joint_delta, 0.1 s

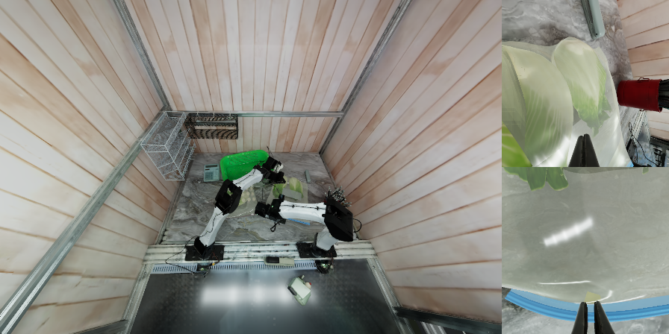R joints 64 95 59 -60 27 87, 181 -113 54, 35 -29 -89, -40 -91 14, 8. L joints -42 136 116 -30 35 -35, 381 -170 108, 2 -78 -62, -35 -59 73, 0. Camera -128 64 886, 63 -2 -77, -2 -100 0

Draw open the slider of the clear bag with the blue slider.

R500500500501500500497 L498508502476500504500
